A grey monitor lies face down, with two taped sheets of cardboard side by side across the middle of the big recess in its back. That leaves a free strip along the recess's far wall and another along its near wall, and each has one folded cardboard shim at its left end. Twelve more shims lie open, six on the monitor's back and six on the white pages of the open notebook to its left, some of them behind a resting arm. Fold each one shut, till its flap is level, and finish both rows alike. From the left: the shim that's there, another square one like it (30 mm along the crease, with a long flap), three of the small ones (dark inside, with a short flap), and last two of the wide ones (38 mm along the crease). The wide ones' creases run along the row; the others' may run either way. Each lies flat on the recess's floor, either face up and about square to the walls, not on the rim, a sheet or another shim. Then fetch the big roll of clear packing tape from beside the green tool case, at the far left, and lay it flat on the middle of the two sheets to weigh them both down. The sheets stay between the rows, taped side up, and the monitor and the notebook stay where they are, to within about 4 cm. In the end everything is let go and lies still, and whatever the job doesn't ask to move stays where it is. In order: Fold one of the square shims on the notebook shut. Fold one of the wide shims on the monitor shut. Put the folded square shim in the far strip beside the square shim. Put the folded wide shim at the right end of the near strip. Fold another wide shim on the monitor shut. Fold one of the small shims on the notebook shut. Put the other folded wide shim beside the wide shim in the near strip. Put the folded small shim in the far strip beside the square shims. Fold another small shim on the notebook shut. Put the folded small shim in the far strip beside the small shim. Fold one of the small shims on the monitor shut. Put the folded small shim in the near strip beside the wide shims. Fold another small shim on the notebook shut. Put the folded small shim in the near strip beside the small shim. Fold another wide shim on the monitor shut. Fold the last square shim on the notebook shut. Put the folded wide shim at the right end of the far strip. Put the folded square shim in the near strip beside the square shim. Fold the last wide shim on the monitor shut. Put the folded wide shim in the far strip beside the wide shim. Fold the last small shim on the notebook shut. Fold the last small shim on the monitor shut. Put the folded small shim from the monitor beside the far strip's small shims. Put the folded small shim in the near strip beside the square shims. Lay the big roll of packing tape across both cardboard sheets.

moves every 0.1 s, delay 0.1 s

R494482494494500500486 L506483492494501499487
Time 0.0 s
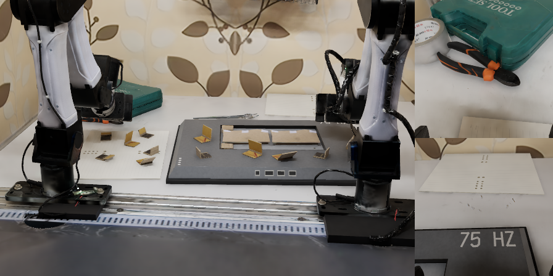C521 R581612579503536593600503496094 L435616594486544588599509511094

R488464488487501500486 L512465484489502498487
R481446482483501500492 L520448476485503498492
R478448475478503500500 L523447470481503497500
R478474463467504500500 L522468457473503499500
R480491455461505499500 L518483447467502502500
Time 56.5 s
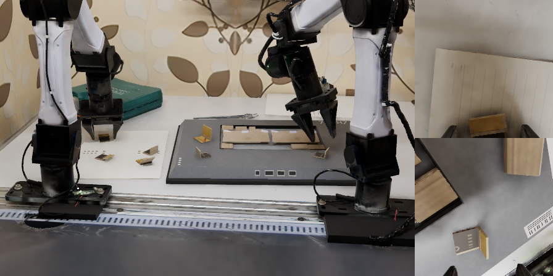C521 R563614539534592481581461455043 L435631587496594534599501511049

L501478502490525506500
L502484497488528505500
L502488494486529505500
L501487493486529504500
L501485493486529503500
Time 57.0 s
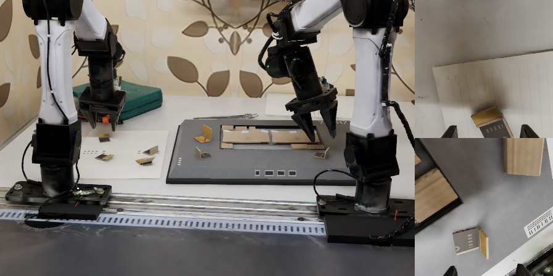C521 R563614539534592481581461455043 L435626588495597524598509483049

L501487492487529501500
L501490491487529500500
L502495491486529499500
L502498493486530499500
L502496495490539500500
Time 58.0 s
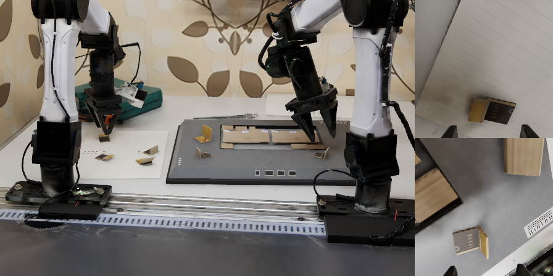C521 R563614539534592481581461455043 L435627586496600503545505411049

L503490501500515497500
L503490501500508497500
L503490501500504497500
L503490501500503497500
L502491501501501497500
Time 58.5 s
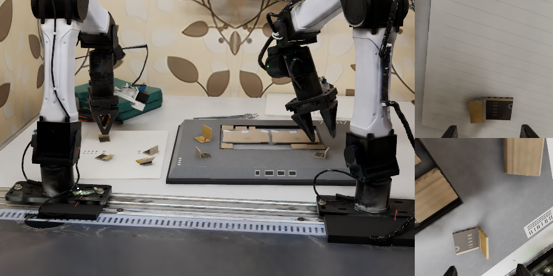C521 R563614539534592481581461455043 L435626586496600503529504404049

L502493500
L501495499
L501495500
L500495501
L500496501
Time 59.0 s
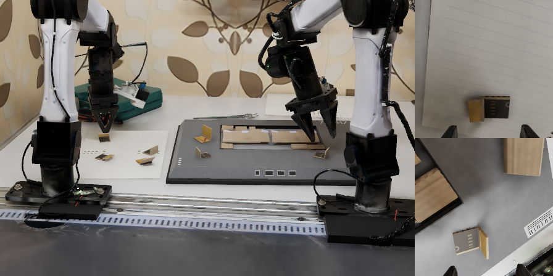C521 R563614539534592481581461455043 L435625585498600502528503404049

L500497501
hold
hold
hold
L496508505498500499480
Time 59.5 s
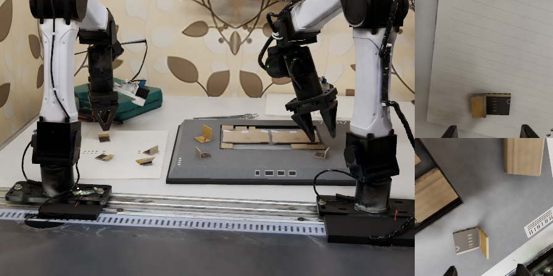C521 R563614539534592481581461455043 L435624586499600504528504404049

L493514510497499499480
L493519511498499499488
L497524508
L501526503
L502527501
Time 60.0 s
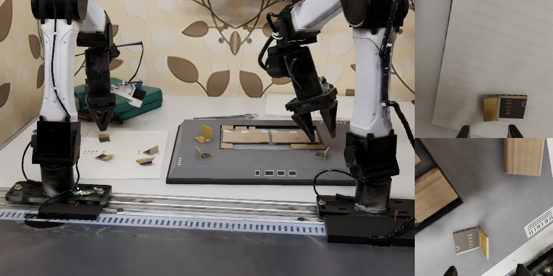C521 R563614539534592481581461455043 L433626589499600503530503405029

L501528497497502500500
L501528495496501500500
L501523496496501500500
L501518496496501500500
L501515496497501500500
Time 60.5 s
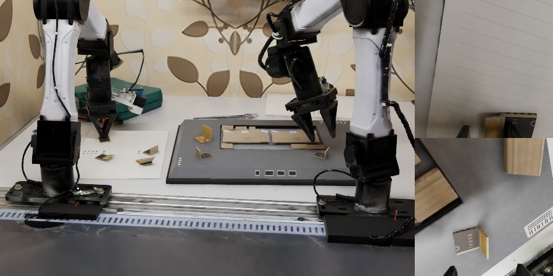C521 R563614539534592481581461455043 L433631589499600503530503405029

L501514496497501500500
L502511493497501500500
L503509490497501500500
L502507491499501501489
L502506492501501501489
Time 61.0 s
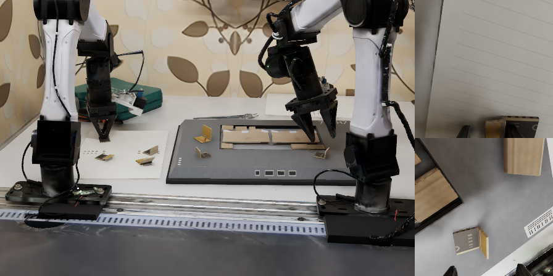C521 R563614539534592481581461455043 L433632589500600503530503405027

L501504495508501504494
L499504498514501507500
L498503499519500509500
L498504499520499510500
L498504499519499509500
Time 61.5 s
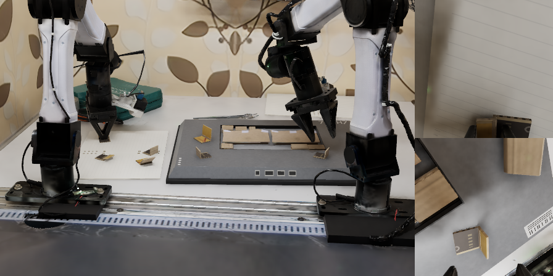C521 R563614539534592481581461455043 L434632587497598518528518406019

L498504498518498509500
L499505497511498506495
L499505495504498504495
L499504495
L500503493498499502500
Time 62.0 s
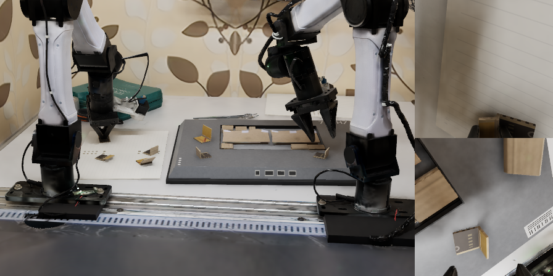C521 R563614539534592481581461455043 L434632587491593536527537411015

L500490493498499502500
L500478493498499502500
L500471493
L501467497
L501478497501499501529
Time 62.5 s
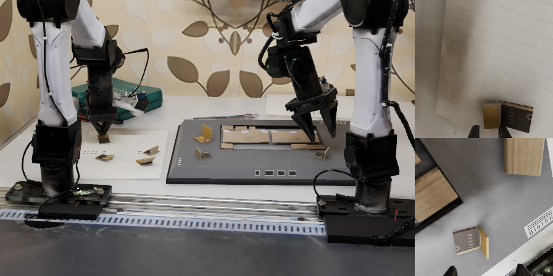C521 R563614539534592481581461455043 L434627585490594533527535410015

L502490495500499501529
L501497496500499502517
L501498499
L501497501
L500497501
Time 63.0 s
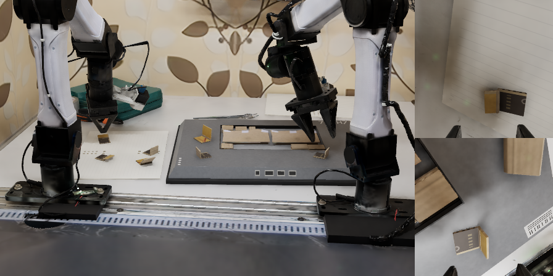C521 R563614539534592481581461455043 L434624584490594533527534410043

L500497501
L500497501
L500497501
L499498501
hold
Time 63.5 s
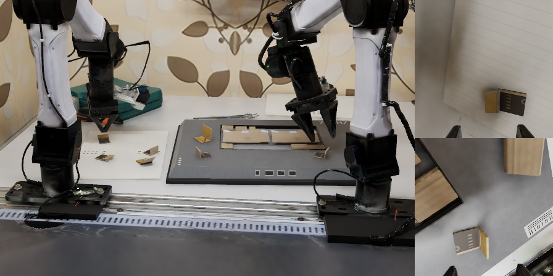C521 R563614539534592481581461455043 L435623584490594533527535410043

hold
hold
hold
hold
L501503497492499497508
L502506495485498494508
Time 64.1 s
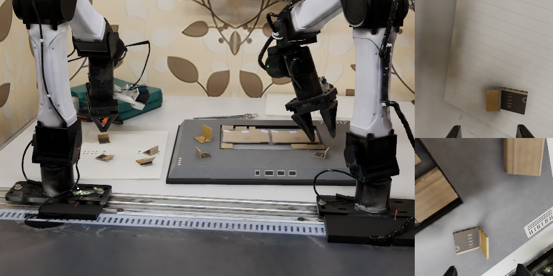C521 R563614539534592481581461455043 L434623584489594533527535410044

L503511496478498492505
L502518496474499490500
L501522493478499491500
L501521490483500493500
L503517490489502495500
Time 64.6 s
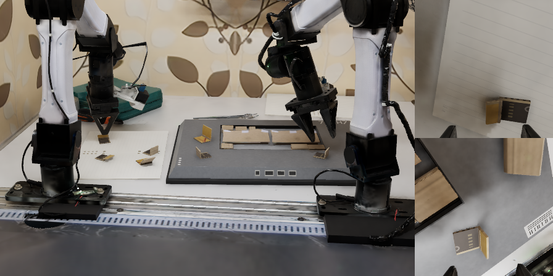C521 R563614539534592481581461455043 L434627585494599515532516406050

L503514494493502496500
L502513498495502497500
L501514498496501497500
L501515498496501498500
L501513498496501498500
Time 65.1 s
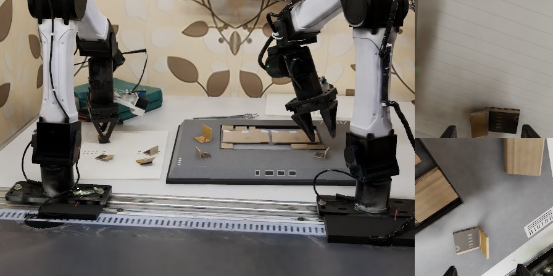C521 R563614539534592481581461455043 L435630584495599510531511406050

L500513497496501498500
L500513495496501498500
L500512495496501498500
L500511495496501498500
L500510496496501498500
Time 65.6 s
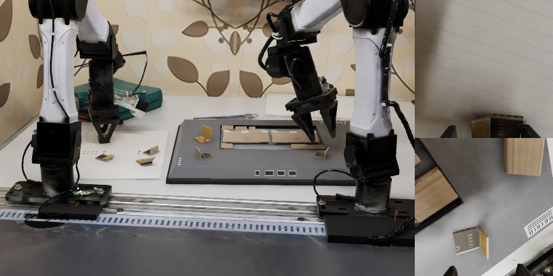C521 R563614539534592481581461455043 L435631584495599510531511406050

L500509496496501498500
L500509495495501498500
L500508495496501498500
L500506496497501498500
L501505497
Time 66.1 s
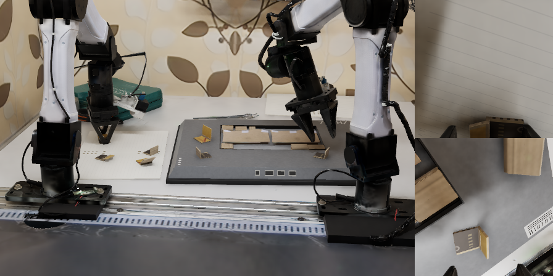C521 R563614539534592481581461455043 L435632584497600509531509405050

L501505497
L500505497
L500505497
L501506496498500500481
L501507494498500500481
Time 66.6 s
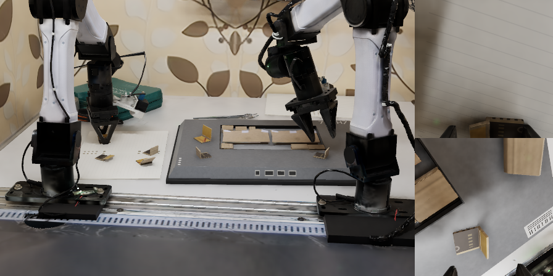C521 R563614539534592481581461455043 L435632584498600508530508405047

L500506496499500501489
L500505497501500502495
L500504498509500505494
L499502500517500507494
L498502500522499510504
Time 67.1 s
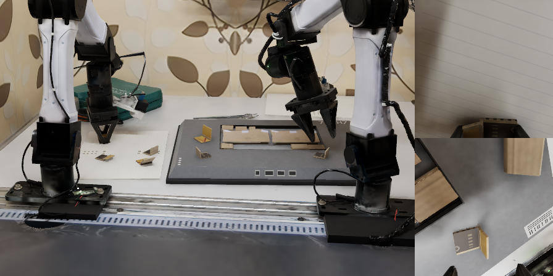C521 R563614539534592481581461455043 L435632583498599512530512405037

L498501502523498511500
L497502501516498508500
L497504499508497505500
L498505498503497503500
L499505498501497502500
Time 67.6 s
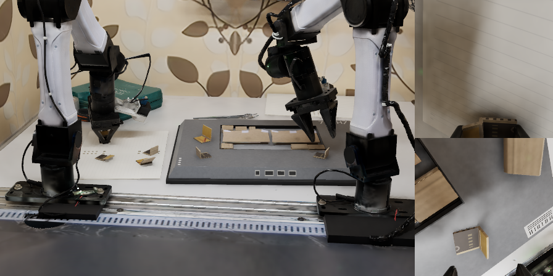C521 R563614539534592481581461455043 L435631583491594533527534410037

L499505498501498502500
L498506497
L499506497
L499506497
L499506497
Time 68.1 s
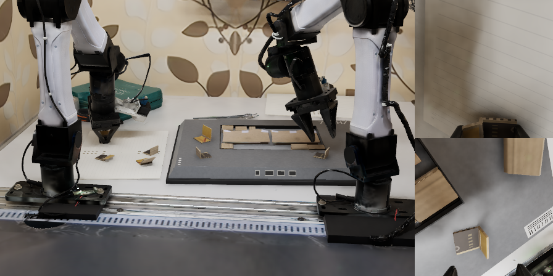C521 R563614539534592481581461455043 L435631583491594534527535410037

L498506497
L499505497500498501490
L499504497
L499504497
L499504497
L499504497
L499504497
L499504497
L499504497
L499504497
L499504497
L499504497500498501514
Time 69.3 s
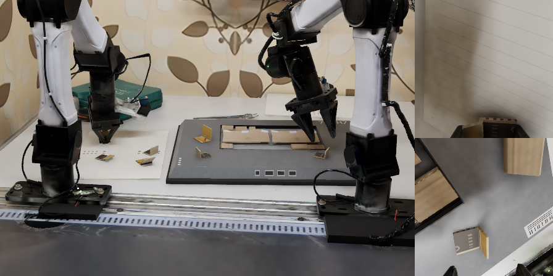C521 R563614539534592481581461455043 L435631583490594534527535410037

L499503497500498501506
L499496498496498500500
L500490496491498498500
L500484500484499496500
L499480503480499493500
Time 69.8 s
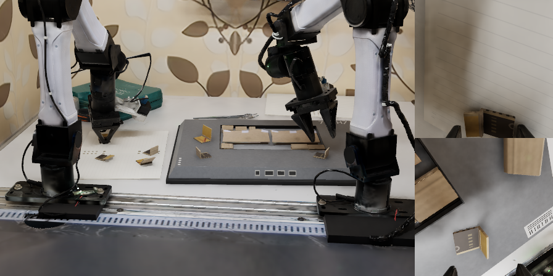C521 R563614539534592481581461455043 L435630583490595530528531409043

L498486502477499491492
L500497494474500491492
L502508487476501492495
L503511486481501494500
L503506488488501496500
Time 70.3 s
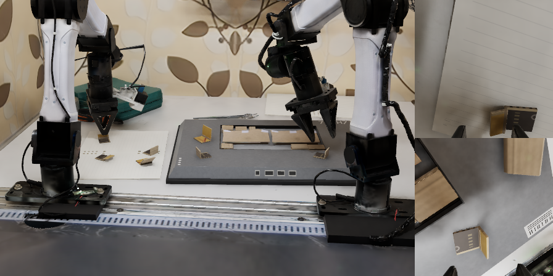C521 R563614539534592481581461455043 L434629588498600505531506405035

L502502494494501497500
L502500500498501498500
L501501502
L500503503
L500504503
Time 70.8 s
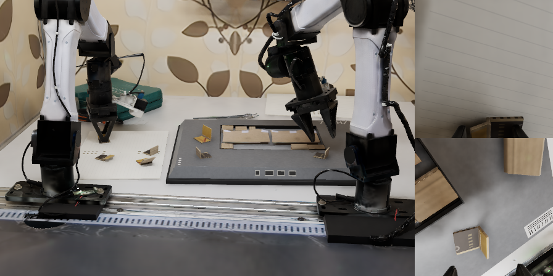C521 R563614539534592481581461455043 L434632585500600497530497405035

L500505503
L500505503
L500505502
L500505502
L500505502
L500505502
L500505502
L500505502
L500505502
L500505502500500500488
L500505502500500500488
L500505502500500500493
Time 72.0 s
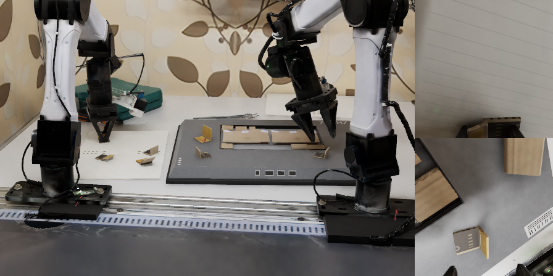C521 R563614539534592481581461455043 L434632585501600497530497405028

L501505500
L501505500
L501505499
L501505499
L501505499501500501500
L500504500505500502500
L500504500509499504500
L500504501512500505500
L499503502513499507500
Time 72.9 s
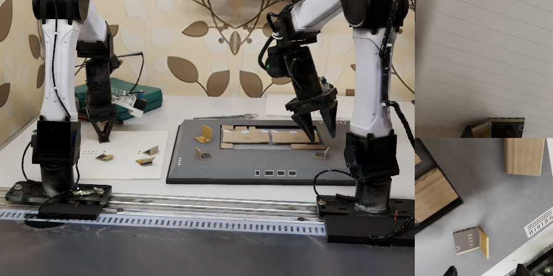C521 R563614539534592481581461455043 L434632586501600503530502405025

L498503502517499509500
L498502502522498510500
L498502501524498511495
L498502501524498510495
L499502501518498508495
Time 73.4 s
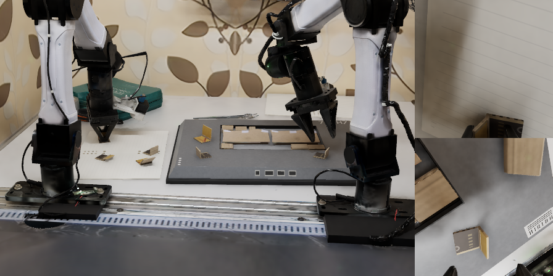C521 R563614539534592481581461455043 L434632585493596528528528408021

L498502500512497506500
L498503500506497504500
L498503500503497502500
L499503499502497501500
L499503498
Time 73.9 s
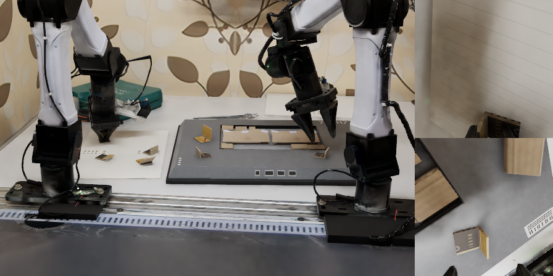C521 R563614539534592481581461455043 L434632585488591539526541413018

L499504498
L499504498
L500504497
L500504497
L499492497
L499480497
L500477496496498500505
